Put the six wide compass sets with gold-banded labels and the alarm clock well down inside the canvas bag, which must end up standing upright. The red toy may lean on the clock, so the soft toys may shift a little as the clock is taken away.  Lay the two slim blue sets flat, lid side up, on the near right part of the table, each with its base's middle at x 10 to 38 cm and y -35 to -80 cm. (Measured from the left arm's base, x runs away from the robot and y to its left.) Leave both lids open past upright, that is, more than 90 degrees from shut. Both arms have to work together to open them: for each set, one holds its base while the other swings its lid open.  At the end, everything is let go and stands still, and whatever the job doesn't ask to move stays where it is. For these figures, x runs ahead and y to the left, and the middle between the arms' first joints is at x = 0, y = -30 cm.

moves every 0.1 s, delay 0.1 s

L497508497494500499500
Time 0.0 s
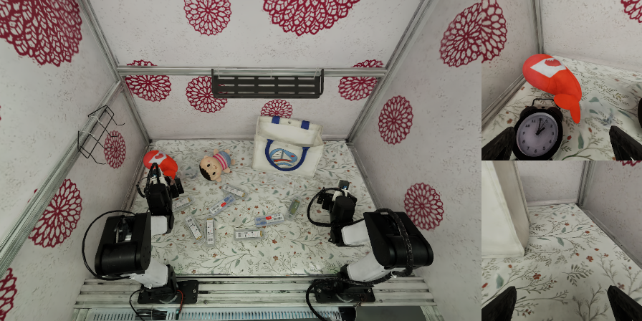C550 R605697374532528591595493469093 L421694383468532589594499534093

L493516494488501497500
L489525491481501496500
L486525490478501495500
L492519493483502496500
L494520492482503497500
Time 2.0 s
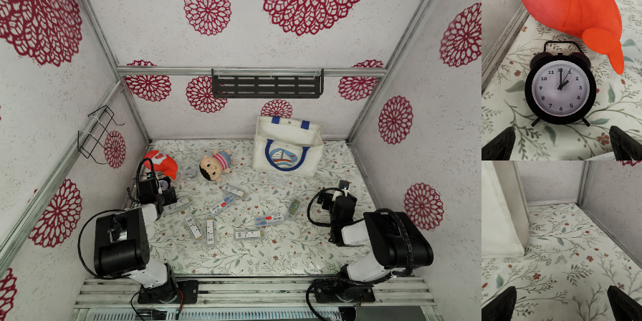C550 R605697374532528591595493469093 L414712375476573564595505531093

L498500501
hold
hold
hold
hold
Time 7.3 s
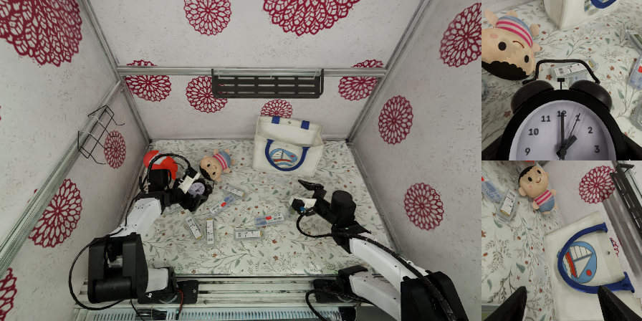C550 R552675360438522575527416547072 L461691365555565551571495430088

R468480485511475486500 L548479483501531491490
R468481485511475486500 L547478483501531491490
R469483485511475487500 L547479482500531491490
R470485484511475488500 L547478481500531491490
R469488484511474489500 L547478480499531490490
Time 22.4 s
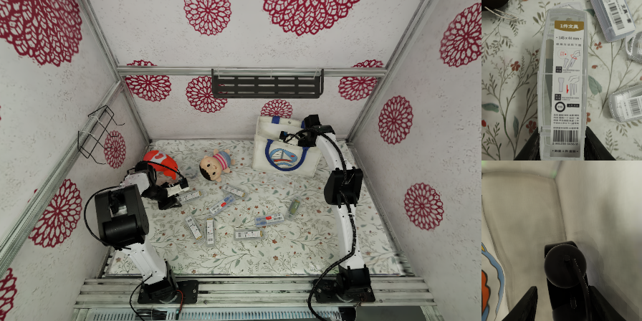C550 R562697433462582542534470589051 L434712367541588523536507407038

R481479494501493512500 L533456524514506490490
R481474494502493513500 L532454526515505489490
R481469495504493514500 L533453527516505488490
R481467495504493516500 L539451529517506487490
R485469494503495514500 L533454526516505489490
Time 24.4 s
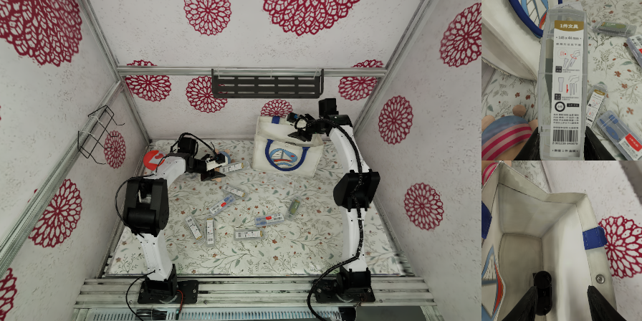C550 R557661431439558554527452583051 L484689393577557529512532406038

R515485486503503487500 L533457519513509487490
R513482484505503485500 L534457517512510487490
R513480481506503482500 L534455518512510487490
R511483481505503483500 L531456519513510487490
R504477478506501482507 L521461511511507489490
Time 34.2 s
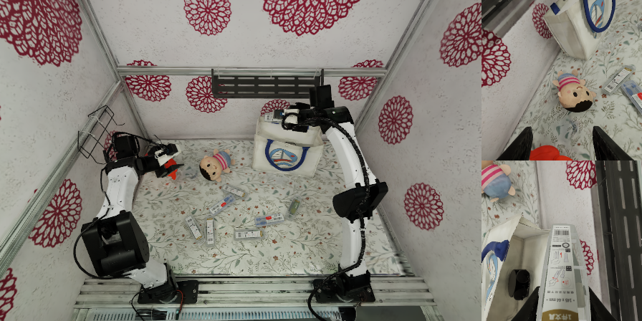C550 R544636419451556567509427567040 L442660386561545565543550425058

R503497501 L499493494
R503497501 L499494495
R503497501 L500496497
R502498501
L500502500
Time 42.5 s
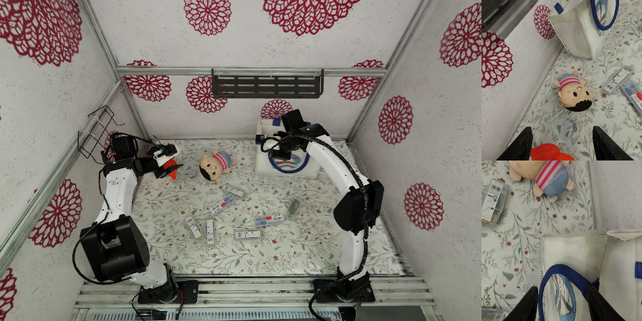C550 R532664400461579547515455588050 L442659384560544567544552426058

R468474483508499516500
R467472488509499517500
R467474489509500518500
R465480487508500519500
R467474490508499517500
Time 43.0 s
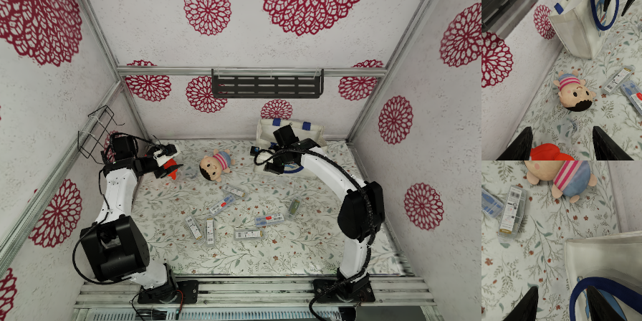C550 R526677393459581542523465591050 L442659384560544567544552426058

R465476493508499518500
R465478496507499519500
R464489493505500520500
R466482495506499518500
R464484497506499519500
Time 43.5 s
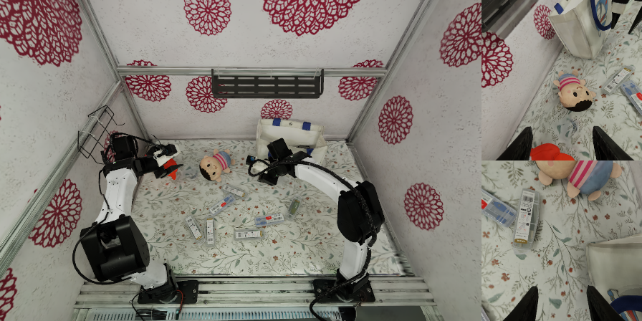C550 R521688388456581538532474591050 L442659384560544567544552426058

R463487499505499519500
R462498497503499519500
R465495498503498517500
R464499497502498517500
R463499498502499517500
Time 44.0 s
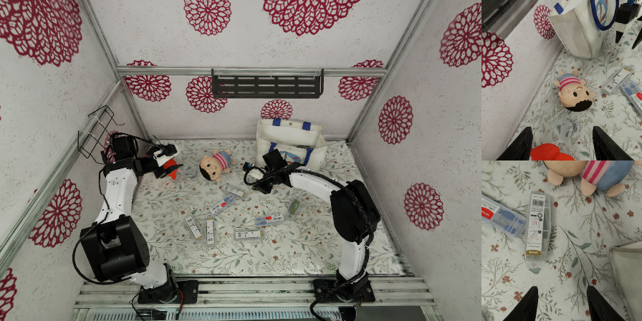C550 R516698384451580536539483591050 L442659384560544567544552426058

R462500497502499518500
R463498497502498517500
R466493499503497516500
R468486502505497516500
R469482503506497515500
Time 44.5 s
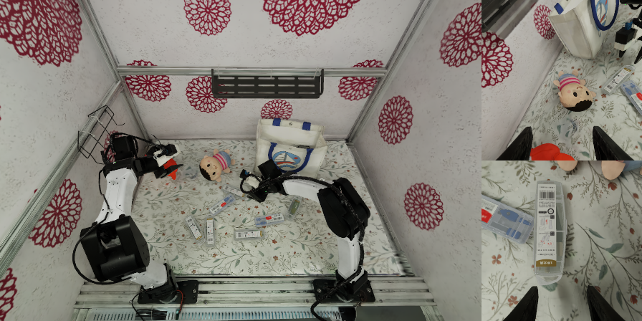C550 R512710382448579531545494589050 L442659384560544567544552426058

R470481502506496514500
R471480502506495513500
R473479501506495513500
R474480501506495512500
R474480501506495512500
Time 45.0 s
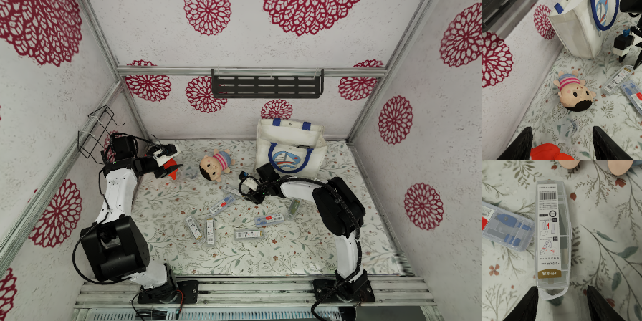C550 R510714381446578531548498588050 L442659384560544567544552426058

R474480501506495512500
R475478501506495511500
R477478500506494510500
R479478500506494509500
R479478499506494509500
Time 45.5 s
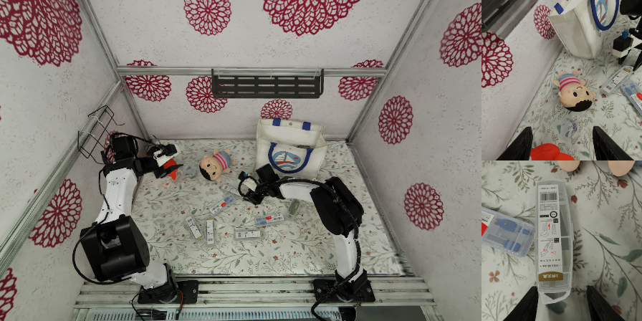C550 R508715382444576531549500587050 L442659384560544567544552426058

R479478499506494508500
R479476500507494509500
R481476502507494508500
R487478504506496507500
R493482505505498505500
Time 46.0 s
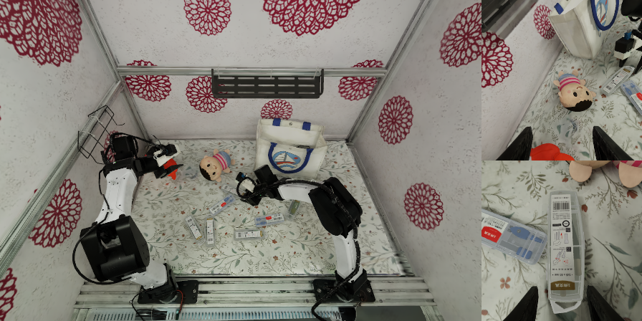C550 R505714380440574530546501589050 L442659384560544567544552426058

R496484505504499503500
R498487504504499502500
R499489503503500501500
R500491503
R501496502
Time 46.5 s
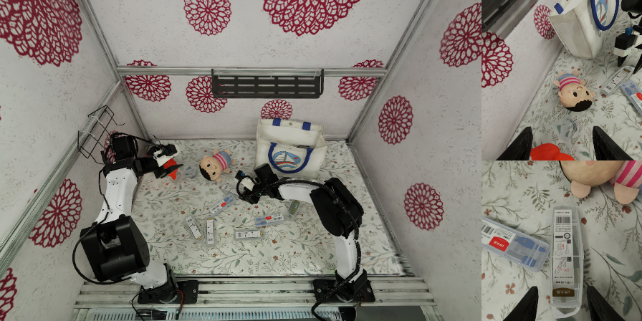C550 R503711381436570531544500590050 L442659384560544567544552426058

hold
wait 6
R498506503
R495511505
R495517506
R495524506499500499500
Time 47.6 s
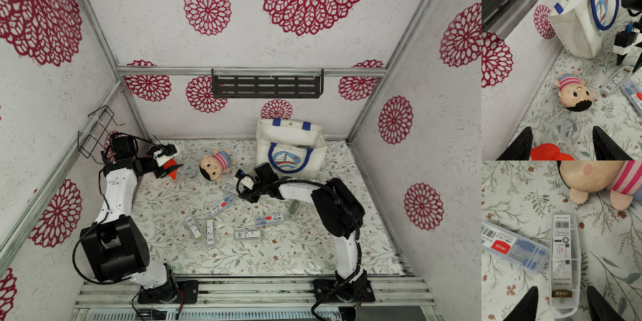C550 R503709382436569533544499590050 L442659384560544567544552426059

R497533503
R498535501
R498526501
R499519500
R499515499
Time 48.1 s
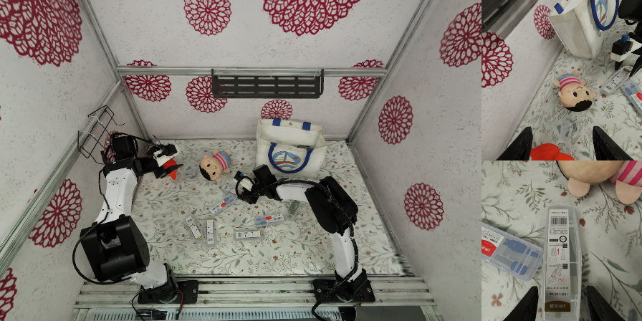C550 R502714383436570532544499590050 L442659384560544567544552426059

R500516498
R501517498
R501517497
R501516497
R501512497
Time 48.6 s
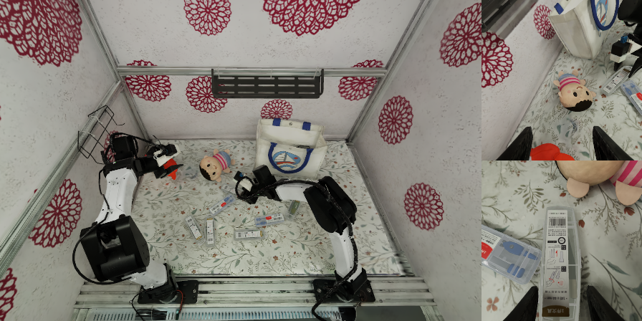C550 R502716384436569532544499590050 L442659384560544567544552426059

R500506498499499499460
R501502499500500500460
R501502499500500500461
R501502499500500500461
R501502499499500500461
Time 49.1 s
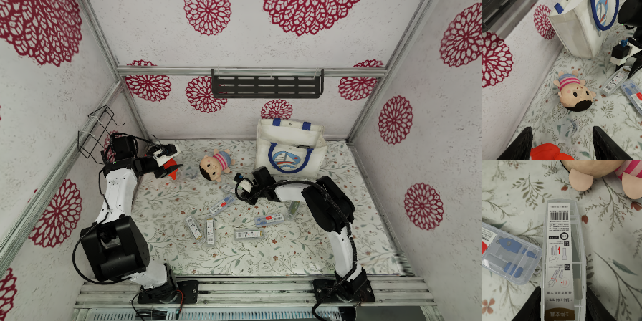C550 R501718383436570532544499590040 L442659384560544567544552426059

R501502498
R501502498
R501489498
R501476498
R504458500501499498490
R506440502503499498490
R512422509509498497490
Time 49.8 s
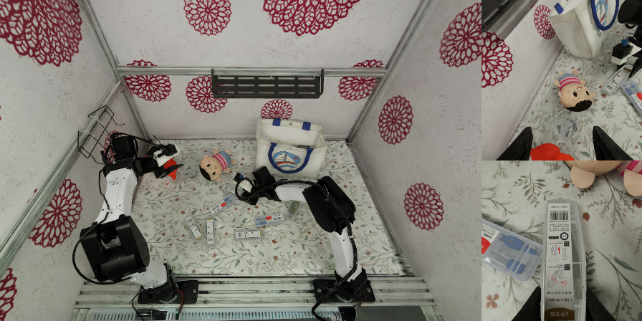C550 R502717382438572530543500590040 L442659384560544567544552426059

R508428512511498500490
R513424516514498499490
R522426518515499496490
R530422520517499493490
R524433516515499496490
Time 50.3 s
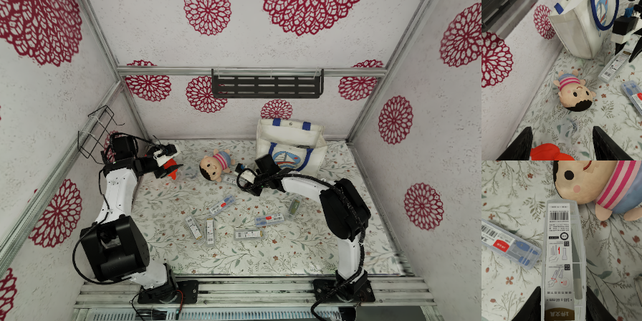C550 R506698384440572535540489591040 L442659384560544567544552426059

R523426513516498496490
R524424509516497494490
R526416508517496492490
R522427506515498495490
R524424504516497495490
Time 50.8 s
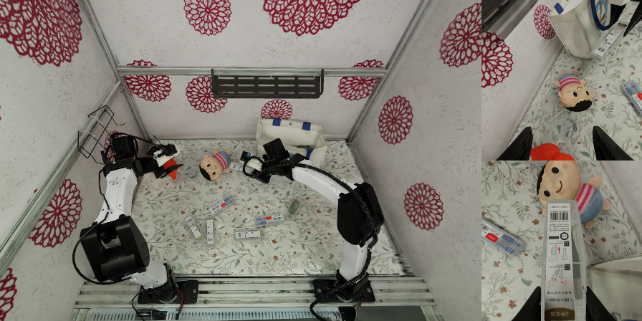C550 R513678389445571543535472590040 L442659384560544567544552426059

R528426503516497492490
R533420507517497490490
R528432505515499493490
R534436509515500493490
R541440513515500490490
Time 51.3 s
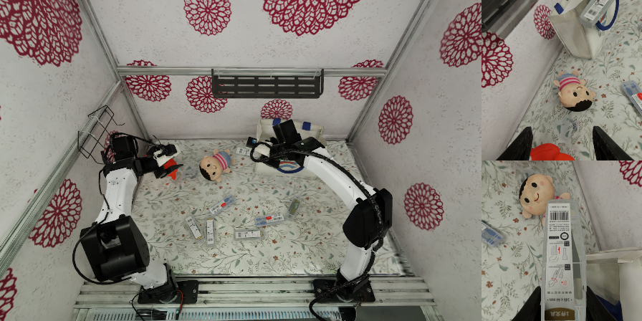C550 R520658392450569553528455585040 L442659384560544567544552426059

R545442521515500489490
R545446526516501490490
R530471516509501492490
R517491506503500494490
R507497500501499496490
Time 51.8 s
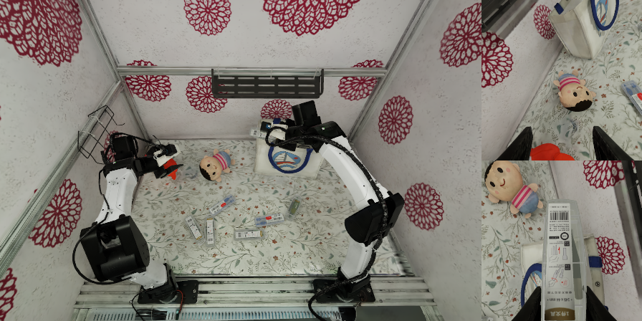C550 R533642400457564564523439576040 L442659384560544567544552426059

R505491499
R503486499
R503485499503501501490
R502485500503501501490
R502487500503501501490
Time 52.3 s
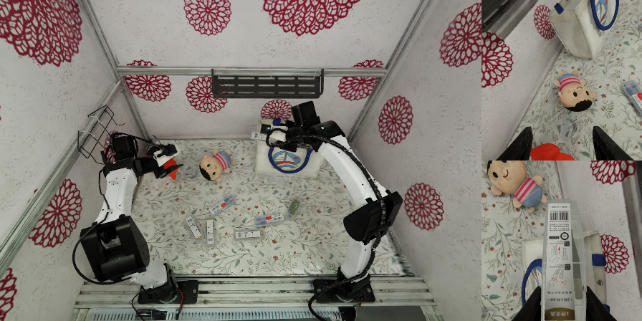C550 R534643400459566562520439577040 L442659384560544567544552426059

R502492499
R501497499
R501497499
R501497499
R501497499
R501497499
R501497499
R501498499
R501498499
R500498499
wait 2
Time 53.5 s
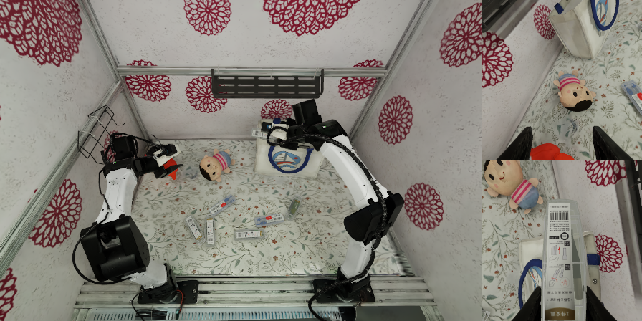C550 R534641400459565564520438576040 L442659384560544567544552426059

hold
hold
hold
hold
hold
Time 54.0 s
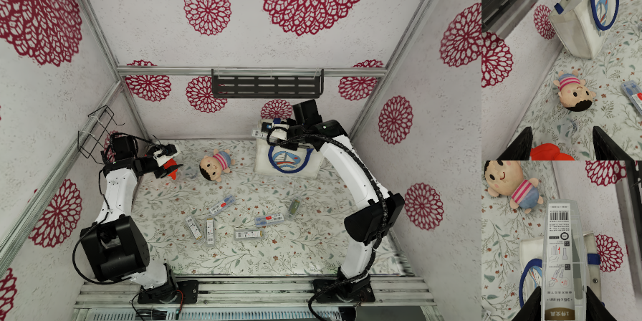C550 R535641400459565564520438576040 L442659384560544567544552426059

R507494513502500497490
R513488525504500494490
R514488527504499494490
R522501530503499490490
R527516528500498487490
R528519529500498486490
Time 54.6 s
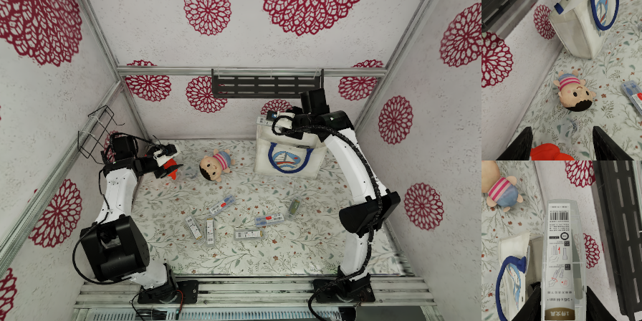C550 R540632407461559571520430569040 L442659384560544567544552426059

R526527531500496485490
R522535531499495485490
R515538527498494487490
R511544526496493489490
R508547526495493491490
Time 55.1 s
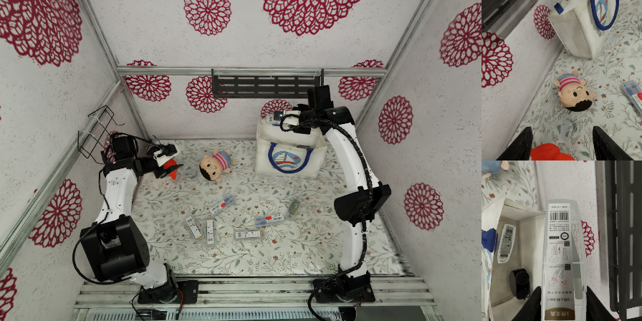C550 R549638417468562572509427568040 L442659384560544567544552426059

R506549528495492493490
R503541523496493495490
R502542521495493499490
R502542519494493502490
R502548521493494504490
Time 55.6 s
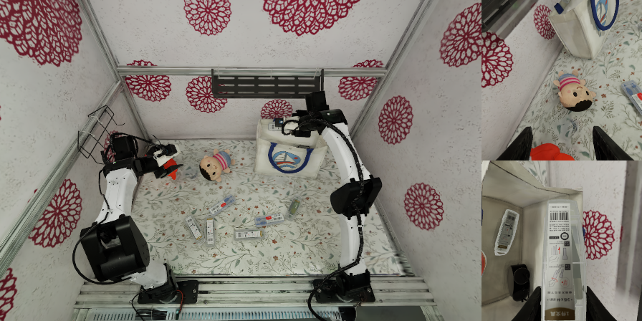C550 R554651425470568567502430572040 L442659384560544567544552426059

R501548518492494503490
R499553515489496505490
R497555510487496508490
R497556509486497510490
R497544506489498509490
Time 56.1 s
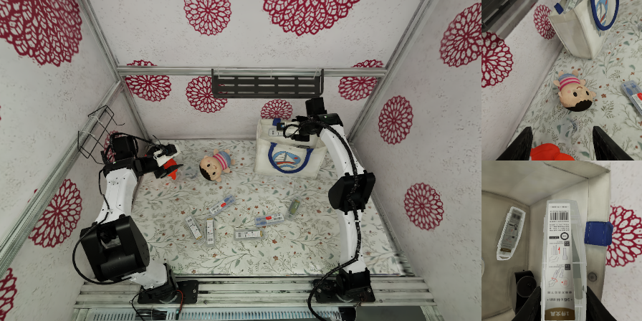C550 R556666430465572560504438578040 L442659384560544567544552426059

R496548504487500508490
R492552501485501508490
R490556499484501508490
R489563499483502505490
R489563498484502503490
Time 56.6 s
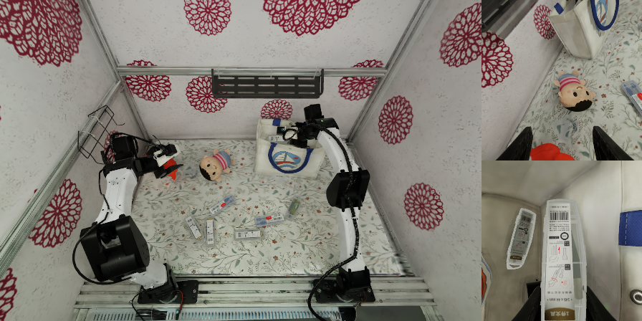C550 R557678432461576552511448585040 L442659384560544567544552426059

R489552497487501502490
R491548498489501500490
R489546498491500497490
R489539498493500497490
R491533498494499498490
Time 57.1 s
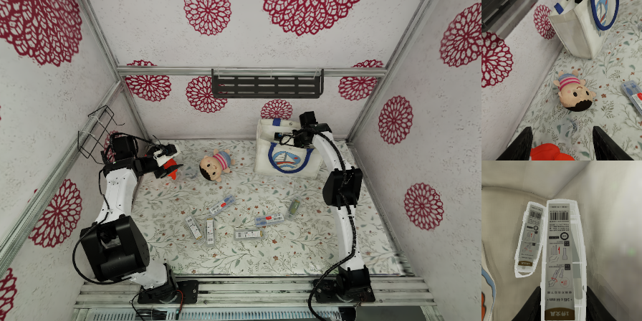C550 R556691433463581546515457589040 L442659384560544567544552426059

R494524498495499499514
R496522498495499499510
R497522497495499499509
R497522497495499499500
R497523496494499499500
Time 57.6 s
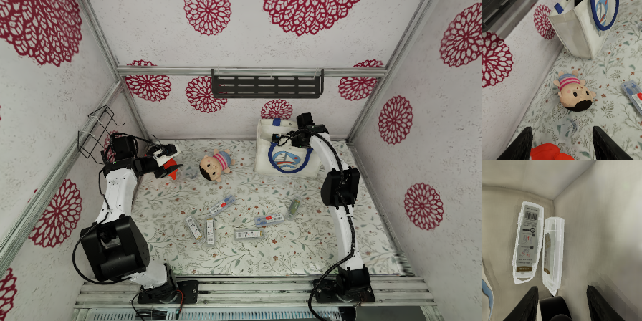C550 R554693433464581546514457589049 L442659384560544567544552426059

R497517496495499499500
R500492494499498502500
R503467492503497505500
R506440495510495504500
R507416497517493503500
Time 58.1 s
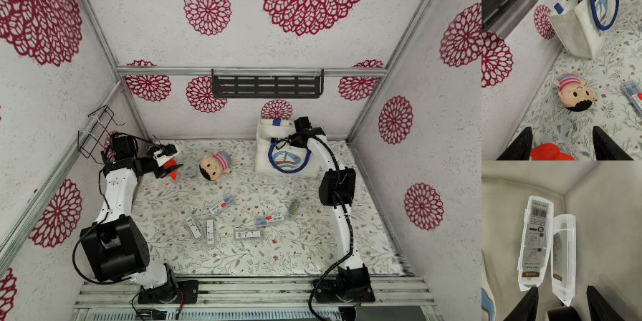C550 R554700432463584541514462591049 L442659384560544567544552426059

R508420499517494503500
R506413498521493498500
R502414496522493493500
R496412489523494490500
R498429490518496492500
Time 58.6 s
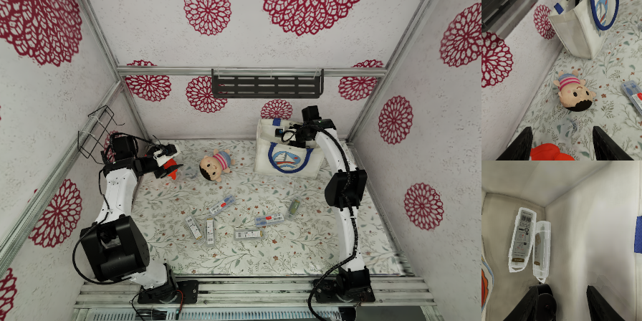C550 R555678432462576552508446584049 L442659384560544567544552426059

R493424484518497491500
R491426475515499493500
R490426466512501495500
R489435457506501499500
R490448452501501503500
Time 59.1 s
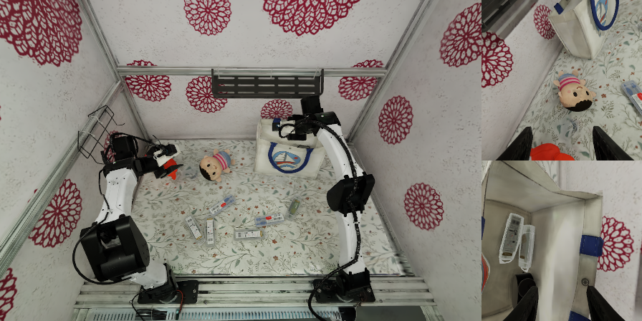C550 R550657425466570562500434575049 L442659384560544567544552426059

R492465450496501505500
R492485450492500506500
R489494450490499506500
R486497449490498508500
R487491461494498508500
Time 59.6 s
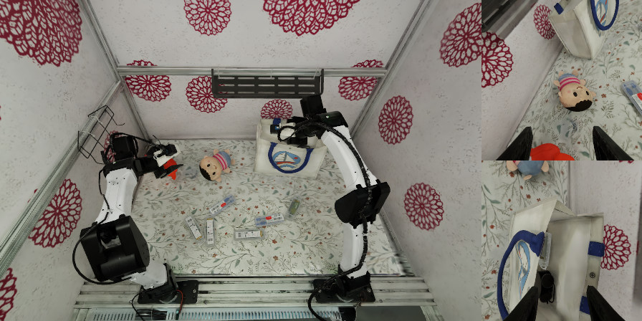C550 R545651408464574556502440580049 L442659384560544567544552426059

R488495462496498508500
R488499463497498509500
R486506459495497509500
R486496471499497509500
R485496474500497510500
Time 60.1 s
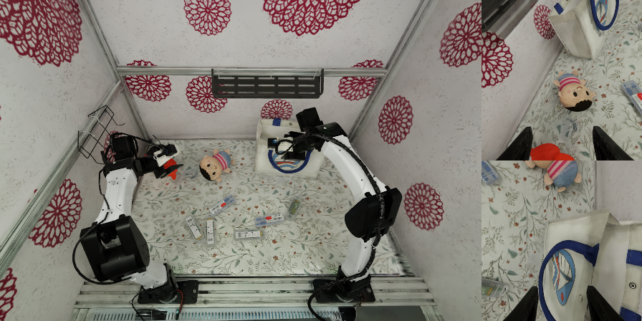C550 R541658394459580544503453588049 L442659384560544567544552426059

R486501473500498510500
R485508466498497510500
R486501474500497509500
R486500476500497510500
R486502475500498510500
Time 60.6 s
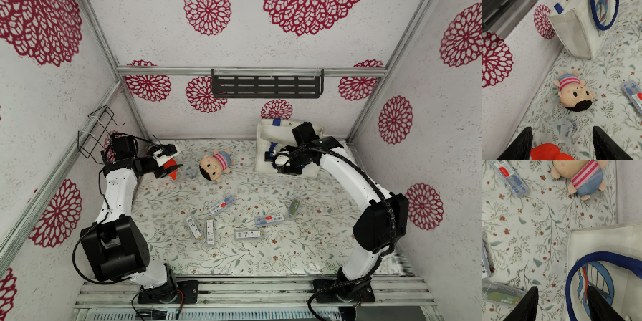C550 R537667383454581537503460592049 L442659384560544567544552426059

R485509468498497510500
R486503474499497509500
R485502475499497510500
R485504474498497511500
R485510467496497511500
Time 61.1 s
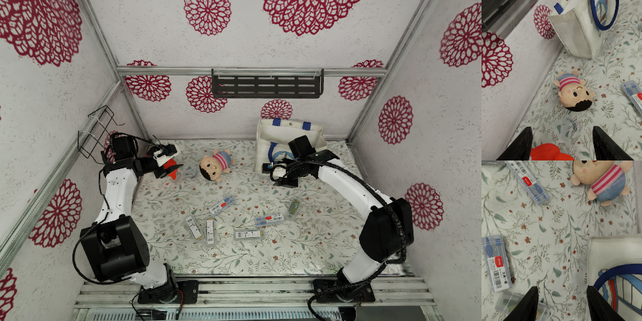C550 R534676373449581530503468595049 L442659384560544567544552426059

R486504473498497510500
R485504475498497510500
R485505474498497511500
R484511468496497511500
R486506474497497510500
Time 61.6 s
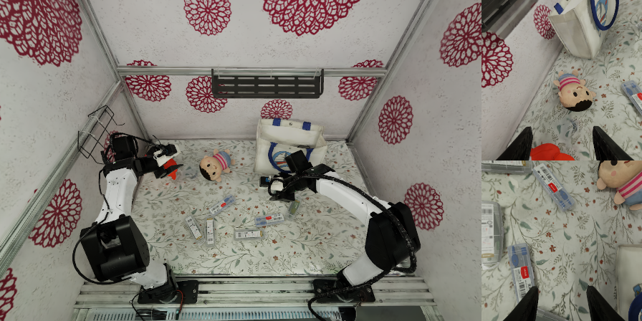C550 R530686362444580521503477597049 L442659384560544567544552426059

R485505475497497510500
R485506475497497511500
R484513469496497511500
R486507474497497510500
R485506476497497511500
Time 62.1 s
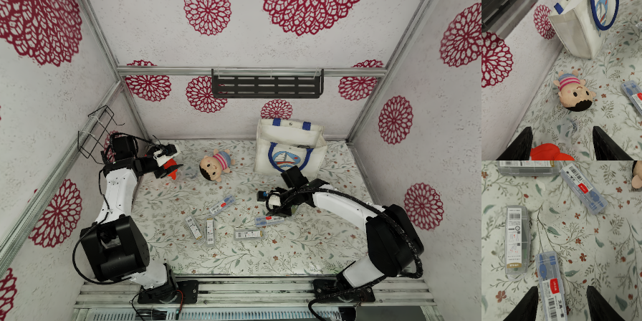C550 R526696351440579511501487599049 L442659384560544567544552426059

R484505477497497511500
R485509474496497511500
R486508475496497510500
R487504481497497510500
R488501486498497509500
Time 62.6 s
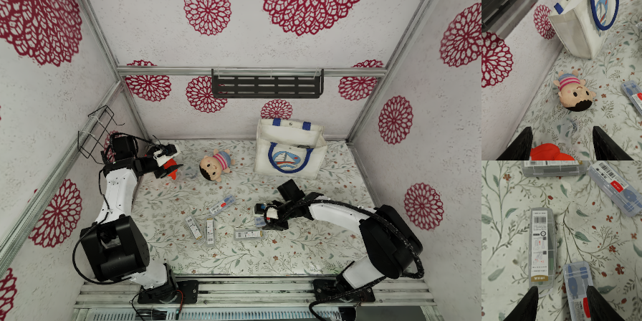C550 R523704341435576503499495600049 L442659384560544567544552426059

R490501487498497508500
R492502488498498507500
R494503488498498506500
R494503489498498505500
R494502489498498505500
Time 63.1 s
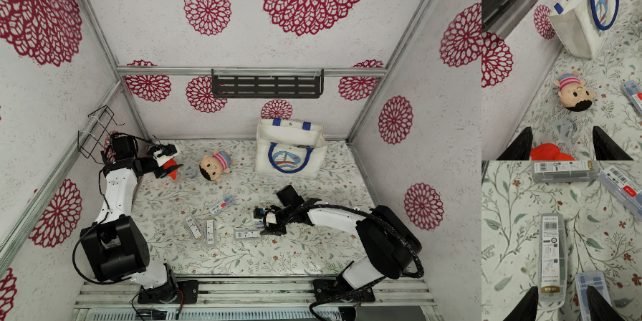C550 R521706338432573501498497600049 L442659384560544567544552426059

R495502489497498505500
R496503489497498504500
R497501491498498504500
R497499493499498504500
R498497494499498504500
